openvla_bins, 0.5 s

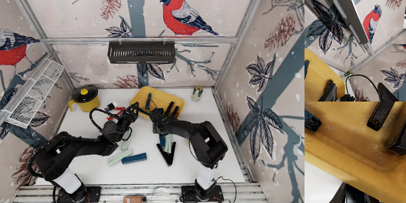R 55 169 944, 1 20 98, 100 -3 -1, 25. L -94 21 789, 43 -81 40, 43 -20 -88, 60. Camera 869, 0 -65 -76

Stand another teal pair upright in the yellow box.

128 122 107 130 129 127 18 128 128 127 128 128 129 167
